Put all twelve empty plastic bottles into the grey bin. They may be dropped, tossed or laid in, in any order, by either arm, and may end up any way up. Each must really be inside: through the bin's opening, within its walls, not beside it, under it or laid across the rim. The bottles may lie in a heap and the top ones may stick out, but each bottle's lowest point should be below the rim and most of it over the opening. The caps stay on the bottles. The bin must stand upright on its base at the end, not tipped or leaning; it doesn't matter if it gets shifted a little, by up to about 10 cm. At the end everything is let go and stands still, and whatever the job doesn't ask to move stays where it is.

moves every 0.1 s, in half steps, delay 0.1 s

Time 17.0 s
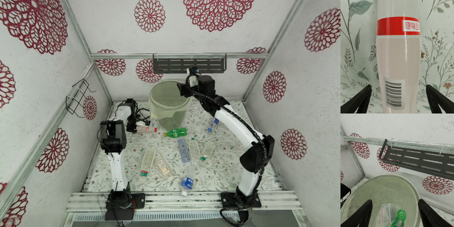C550 R521624410455522586589506545076 L439717396499599512488512401087

R568670354398516467500 L502526499
R571672351396518465500 L502520496
R575656343399520466500 L501520492497494500500
R574644342404520465500 L502520489496494501500
R569638345404520465500 L502520489494496499500
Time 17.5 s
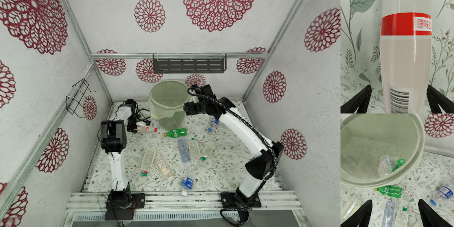C550 R532656385473577557595511529076 L439719397499599514489514402087

R560650360405520464500 L501514492
R550666370402518463500 L501510494
R535672396414516465500 L502506496
R524666419427512470500
R515620444454508482500
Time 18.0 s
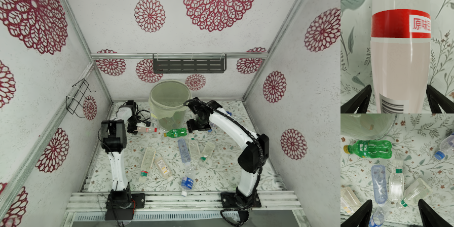C550 R540689367497599512599501515076 L439721396499599512490512401087

R510578460474504492500
R504528475490502500500
R496502485
R498490487
R500488483
